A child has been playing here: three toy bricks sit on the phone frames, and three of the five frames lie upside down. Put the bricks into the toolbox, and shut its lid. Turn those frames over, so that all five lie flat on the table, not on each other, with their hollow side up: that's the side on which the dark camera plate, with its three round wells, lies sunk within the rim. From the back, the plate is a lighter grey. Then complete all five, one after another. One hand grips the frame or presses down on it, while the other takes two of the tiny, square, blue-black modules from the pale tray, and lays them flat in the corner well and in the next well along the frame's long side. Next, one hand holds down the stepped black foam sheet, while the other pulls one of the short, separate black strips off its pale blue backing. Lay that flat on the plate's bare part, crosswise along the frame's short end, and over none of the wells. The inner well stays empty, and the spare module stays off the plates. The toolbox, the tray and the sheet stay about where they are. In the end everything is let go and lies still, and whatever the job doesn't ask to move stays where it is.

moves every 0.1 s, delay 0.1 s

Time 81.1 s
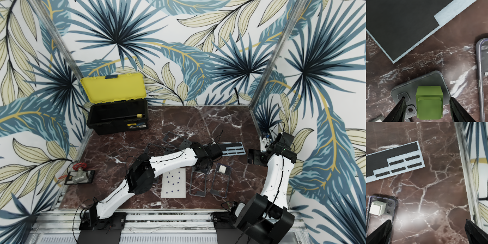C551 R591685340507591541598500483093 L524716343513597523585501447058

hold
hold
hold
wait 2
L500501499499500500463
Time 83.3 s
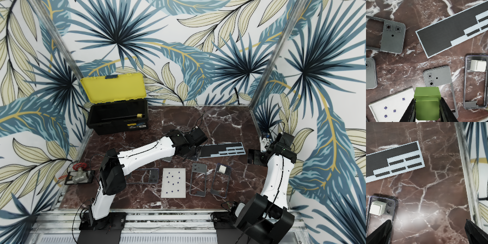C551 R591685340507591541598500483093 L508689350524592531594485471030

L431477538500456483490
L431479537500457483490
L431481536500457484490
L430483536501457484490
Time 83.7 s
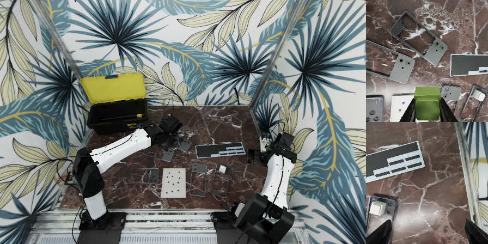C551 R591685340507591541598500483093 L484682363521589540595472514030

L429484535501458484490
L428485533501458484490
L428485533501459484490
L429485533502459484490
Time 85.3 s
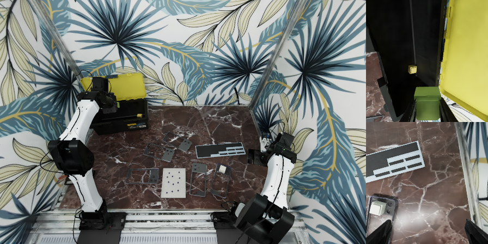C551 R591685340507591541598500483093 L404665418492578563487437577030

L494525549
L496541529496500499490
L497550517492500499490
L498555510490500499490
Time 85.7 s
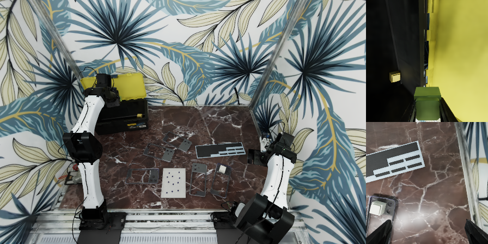C551 R591685340507591541598500483093 L403671432492576565487435574030

L498557508489500500490
L497557506489500500490
L497558505489500500490
L498556502490500500490
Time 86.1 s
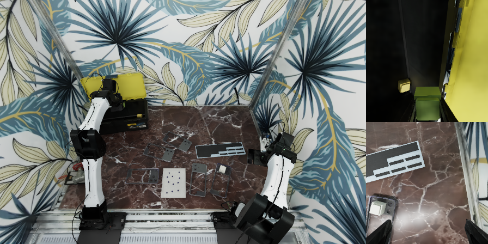C551 R591685340507591541598500483093 L403686434492582557486443581030

L498554502490500500490
L498549501492500500490
L498547500492500500490
L498541499493500500490
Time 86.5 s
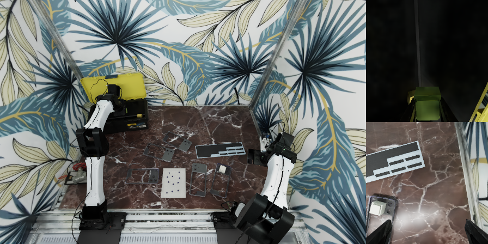C551 R591685340507591541598500483093 L403699434492587549486450586030

L498538499494500500490
L498535499494500500490
L498533499495500500490
L498527499496500500490
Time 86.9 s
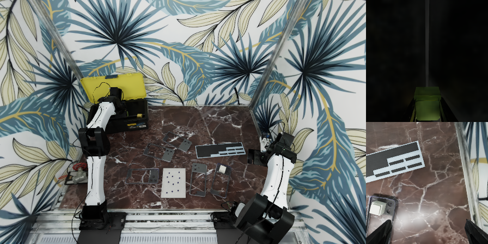C551 R591685340507591541598500483093 L403705433492589545486454588030

L498521500497500500490
L498518500
L498518500
L498518500
L498518500
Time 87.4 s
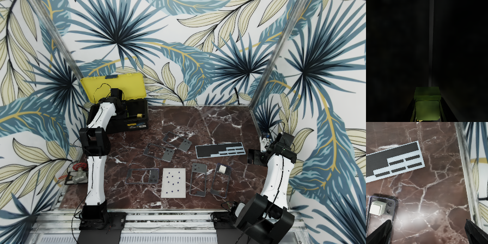C551 R591685340507591541598500483093 L403707433492589544486455588030

L498516500
L498512499
L499505499
hold
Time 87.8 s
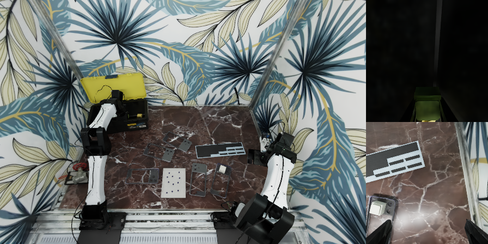C551 R591685340507591541598500483093 L402712433492590542486457589030

hold
hold
hold
hold
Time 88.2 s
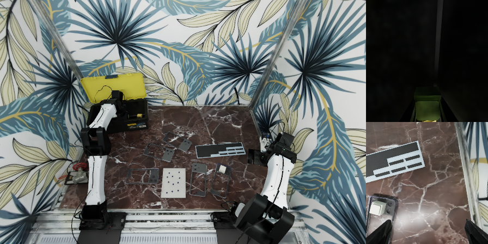C551 R591685340507591541598500483093 L402712433492590542486457589030

L500498500
L500498500
L500497500500500500514
L500498500500500500512
L500498500500500500509
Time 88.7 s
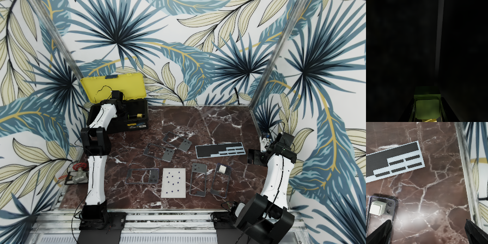C551 R591685340507591541598500483093 L402712433492590542486457589032

L500498500
L500498500
L500498500
L500475501505500500500
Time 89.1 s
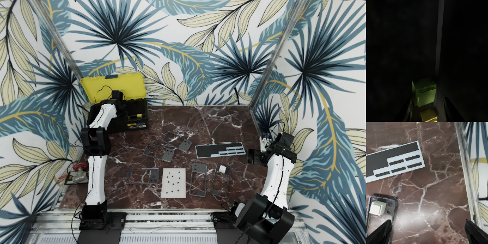C551 R591685340507591541598500483093 L402712433492591542486458590042

L500452503509500500500
L500431503513500500500
L500412504517500501500
L500405501519500501500
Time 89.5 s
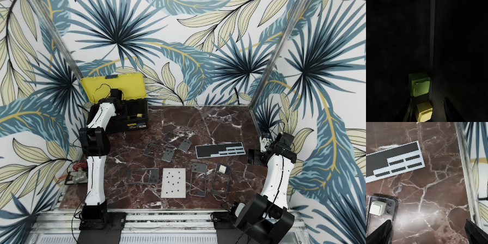C551 R591685340507591541598500483093 L402705433493589546487454588042

L500408498518500501500
L500415494517500501500
L500421492516500501500
L502431481513500500500
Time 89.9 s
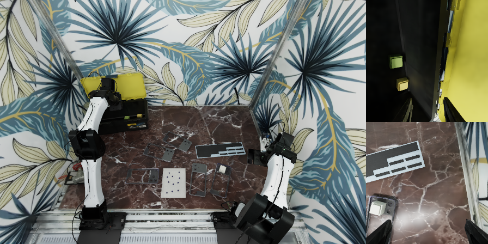C551 R591685340507591541598500483093 L402678433493579561487439578042

L503438470511500500500
L508456449504500500500
L512468436500500500500
L522480431497500500500
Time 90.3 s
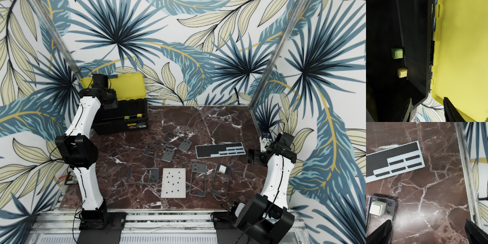C551 R591685340507591541598500483093 L403665421493577564487436576042

L529488432496499500500
L544497442497515505500
L551505450498530509500
L559509461501543513500
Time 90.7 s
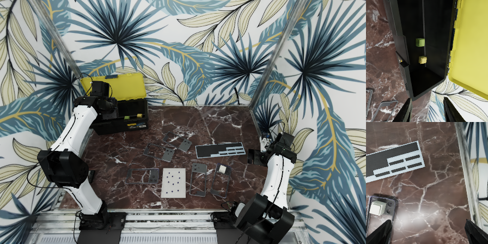C551 R591685340507591541598500483093 L411662402495580560490440579042

L569508470505551514500
L578507476509555513500
L583506477511557513500
L582505477514557512505
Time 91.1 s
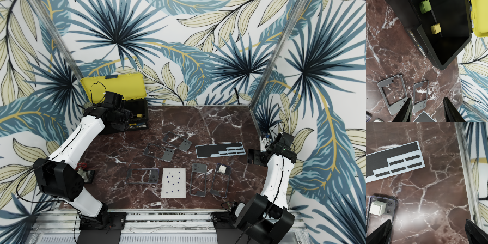C551 R591685340507591541598500483093 L433669387515583554540445573042

L581504477516557511505
L580504476518557509505
L580503477519557508500
L581504477521556507500
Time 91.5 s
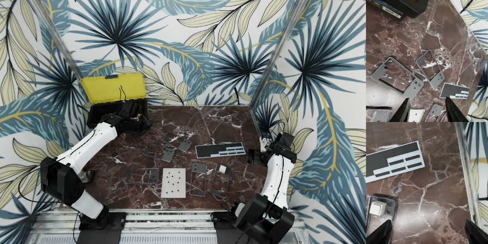C551 R591685340507591541598500483093 L457674377535581547578447533047

L583508477522556506500
L584516476522556505500
L583519475522556504500
L583517475523555502500
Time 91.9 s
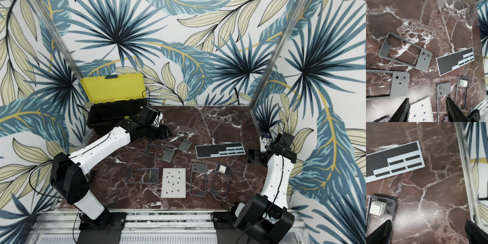C551 R591685340507591541598500483093 L482678368554577534584452477048

L584511475525555499500
L587504476527555495506
L588500476528556492506
L587501475529555489500
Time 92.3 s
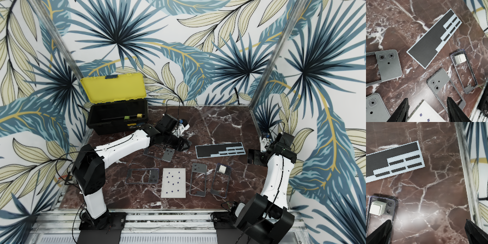C551 R591685340507591541598500483093 L506686359564575515559463429052

L586504473528555488500
L585506470528554486500
L585506468527554485500
L578510466526554483500
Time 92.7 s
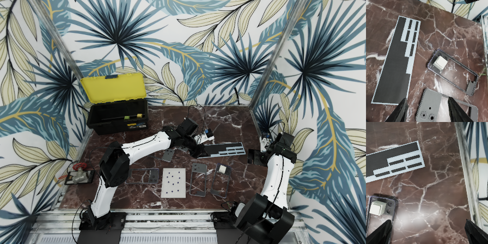C551 R591685340507591541598500483093 L532691352573568495511481402054

L571515465525553483500
L546525471515538490500
L525533476506524497500
L506540481498513504500
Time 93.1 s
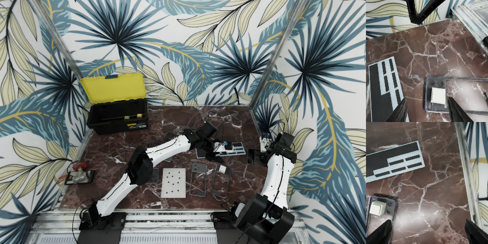C551 R591685340507591541598500483093 L553697345575561476466505406054

L502541486495507505500
L501532489495505503500
L501524490495504502500
L503512491497503500500
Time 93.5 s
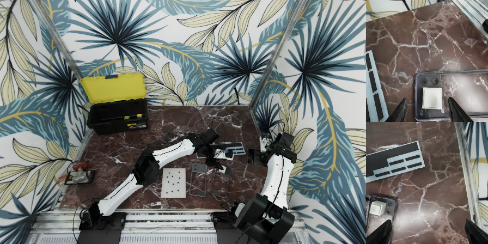C551 R591685340507591541598500483093 L553709342569566470460501408054

L504505492497503498500
L505501493498503498500
L505501494498503498500
L505501493498503497500
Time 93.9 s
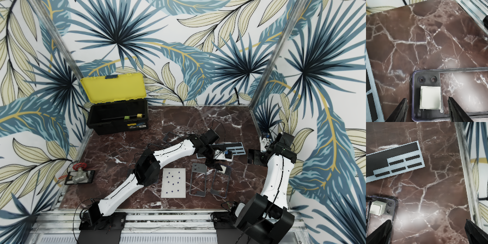C551 R591685340507591541598500483093 L553710342568566469460499409054

L504502493498502498500
L503504494498502498500
L502504496
L501504498
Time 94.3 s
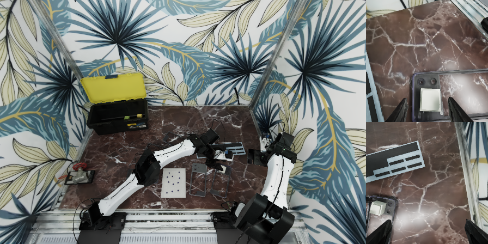C551 R591685340507591541598500483093 L554710341569565468458499409054

L500504499
L500504499
L500503500
hold
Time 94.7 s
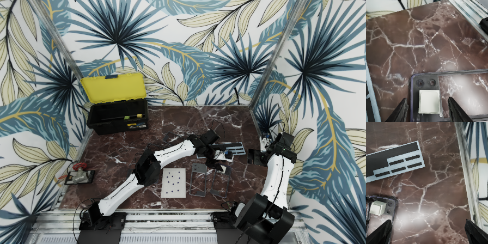C551 R591685340507591541598500483093 L554710341569564467458499409054

hold
hold
L500498500
L500498500
L500498501
hold
hold
L500498500
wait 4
L502503498498501496500
L504508496496503491500
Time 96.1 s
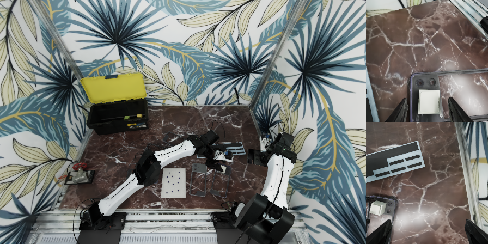C551 R591685340507591541598500483093 L554711341569564467458499409054

L504510496496503492500
L506500497498502492500
L509491501500501492500
L506497501500501494500
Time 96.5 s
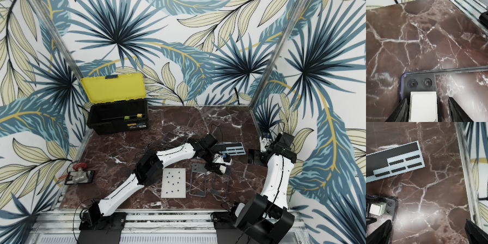C551 R591685340507591541598500483093 L554717339570561463456496410054

L503497500500501496500
L502498500
hold
L501498500
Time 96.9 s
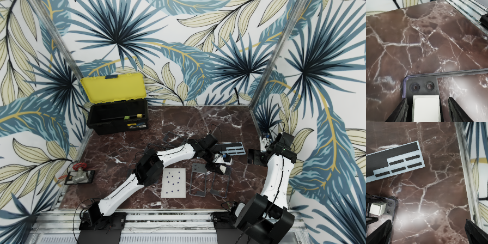C551 R591685340507591541598500483093 L555717339572559463455499411054

L501498500
hold
hold
hold
hold
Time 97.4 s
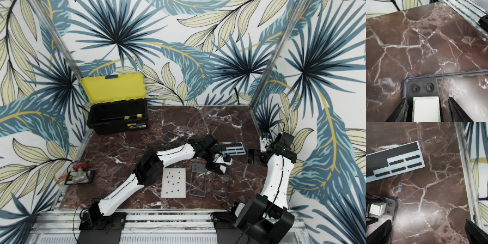C551 R591685340507591541598500483093 L556716339573558462455499411054

hold
hold
hold
L499501501500499500467
L499501501500499500467
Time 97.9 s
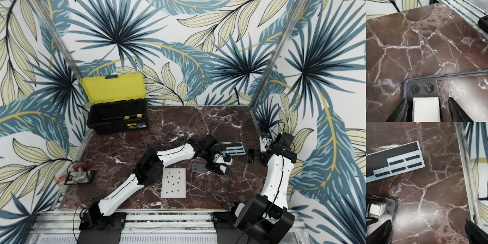C551 R591685340507591541598500483093 L556716338573557462454499411047

L499501501500499501482
L499500501500499501491
L499500501500499502491
L499500500500499501491
L500483501502499499490
L500465502504499496490
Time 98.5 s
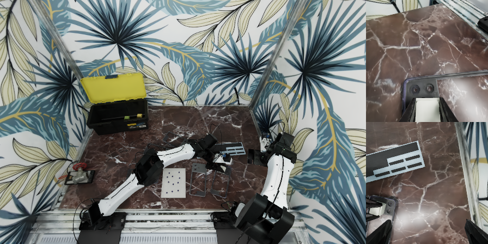C551 R591685340507591541598500483093 L556716339573556462454499411030

L501449502506500493490
L503432503508500490490
L505420504509500487490
L504419504510500487490
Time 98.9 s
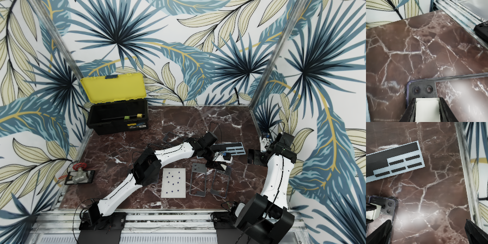C551 R591685340507591541598500483093 L555711339574556463455500411030

L491430508504493492490
L478442513498485498490
L457456523489472504490
L444461533483462507490
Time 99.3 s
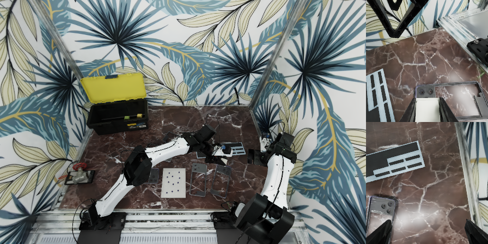C551 R591685340507591541598500483093 L551693340579553469462503408030

L436464539480455507490
L437463543479452506490
L437466542478450504490
L437469540477449503490
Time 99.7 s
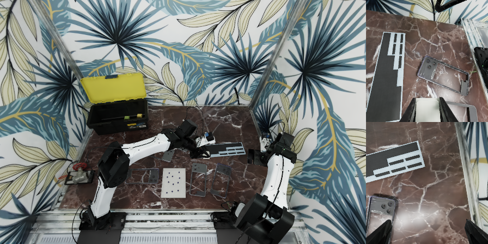C551 R591685340507591541598500483093 L529687349579560491505479402030

L434473538477448502490
L433474538477447501490
L430476537477446499490
L428478535476446498490
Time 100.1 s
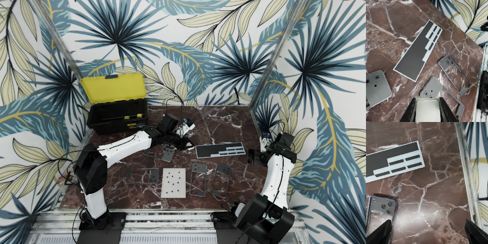C551 R591685340507591541598500483093 L507681361574566516552459425030

L426481534477445497490
L425482533478445496490
L425484531479444494490
L424484529480444493490
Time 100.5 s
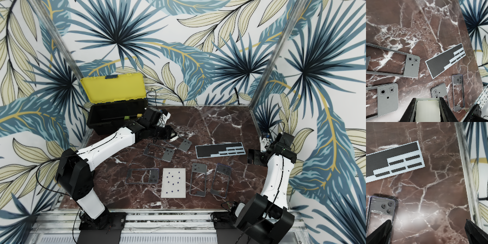C551 R591685340507591541598500483093 L485677372560571536580445474030

L423485528482444492490
L422484528484443491490
L423480530488443490490
L424473531491443489490
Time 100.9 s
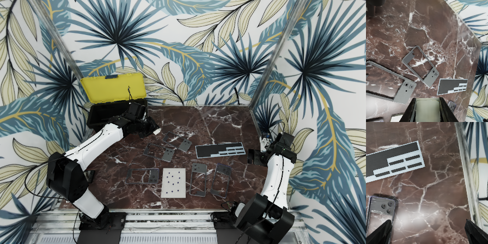C551 R591685340507591541598500483093 L461676382540578548575442532030

L424470532494442488490
L423473531495442488490
L426480532496442488490
L428489534495442488490
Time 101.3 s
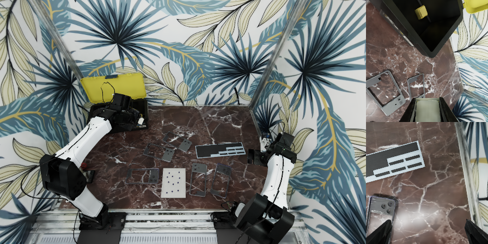C551 R591685340507591541598500483093 L438668392518578559537439570030

L438494539498451489490
L445495543501459491490
L458495550504473495490
L468494557507484498490
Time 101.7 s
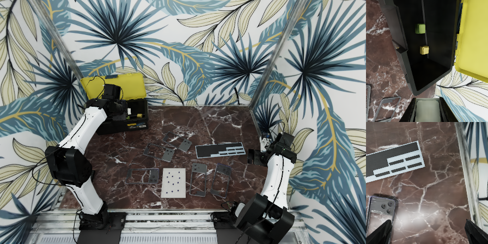C551 R591685340507591541598500483093 L420667406499579561494439579030

L477495562509492500490
L482498564509496501490
L487506555507498502490
L491515544503500502490
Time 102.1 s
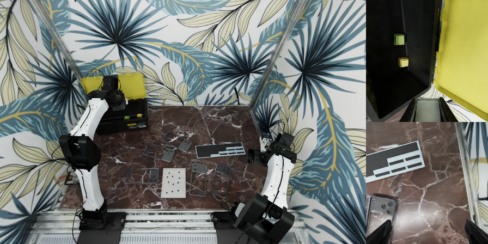C551 R591685340507591541598500483093 L413667426494575566484434573030

L495529525497501502490
L498536516494501502490
L499543507492501503490
L499545506491501503490
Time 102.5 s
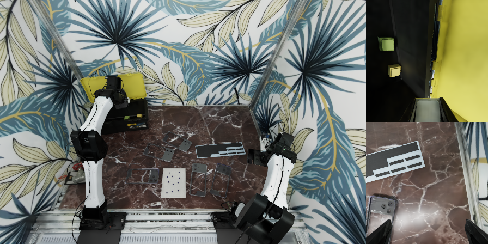C551 R591685340507591541598500483093 L412677435494577564484436575030

L499547505491501503490
L499550504491501502490
L499548502491501502490
L499543502492501502490
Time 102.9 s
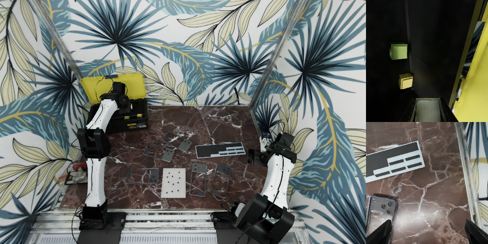C551 R591685340507591541598500483093 L412690435493582557484443581030

L499539501493501502490
L499536501493501502490
L499528500495501502490
L499522501496502502490
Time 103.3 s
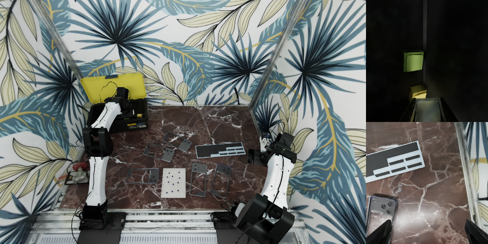C551 R591685340507591541598500483093 L412705435493587549485451586030

L499517500497502502490
L499518500497502502490
L498515500497501502490
L499512501
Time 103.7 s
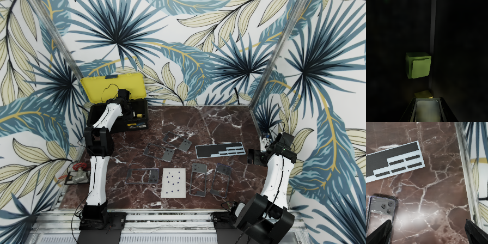C551 R591685340507591541598500483093 L412709435493588546485453587030

L499509501
L499505501
L499502501
L499501502
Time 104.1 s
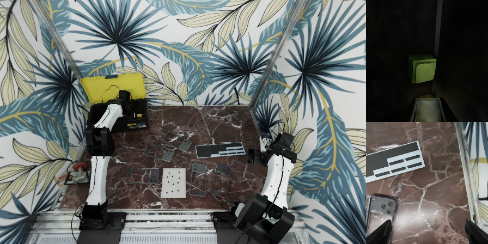C551 R591685340507591541598500483093 L412711434492589545485454588030

L499502501
L498503500
L498503499
L499503499
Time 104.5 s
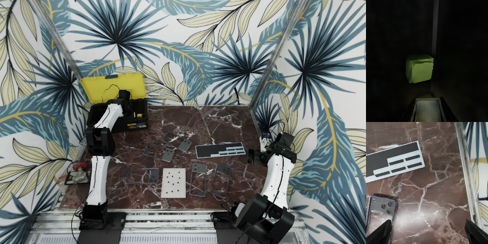C551 R591685340507591541598500483093 L412711435492589545486454588030

L499502499
hold
L499498500
hold
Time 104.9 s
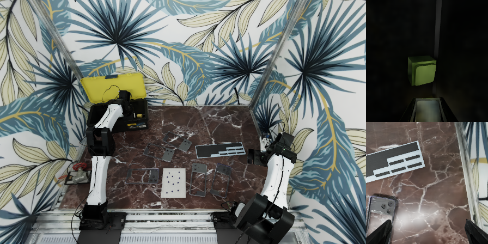C551 R591685340507591541598500483093 L412712435492589544487455588030

hold
hold
L500499500501500500514
L500499500501500500512
